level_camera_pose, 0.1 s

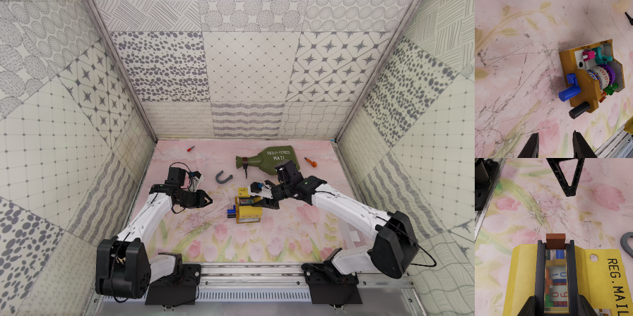R 68 697 353, -78 63 3, -5 -10 99, 34. L -128 754 377, 60 76 25, 80 -57 -18, 30. Camera 882, 0 77 63, 100 0 0
R517674338422563503495490599034 L468688344560576525580443482030

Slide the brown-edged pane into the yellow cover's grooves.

R517685336423563494493500600000 L468689344560576524580442482030
